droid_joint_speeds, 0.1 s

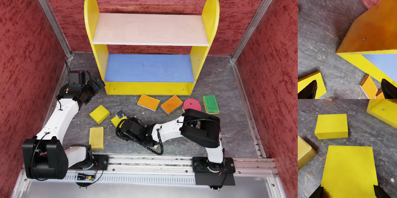R joints 76 113 57 16 23 20, 185 144 51, 56 57 -60, 72 -70 1, 58. L joints 1 65 46 -27 8 -45, 326 283 173, 69 -13 -72, 44 -71 55, 91. Camera -191 22 923, 53 -1 -85, 2 -100 2

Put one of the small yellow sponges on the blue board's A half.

[-0.22, 0.02, 0.83, -0.92, 0.31, 0.26, 0.47, 0.00, 0.00, 0.00, 0.00, 0.00, 0.00, 0.00]
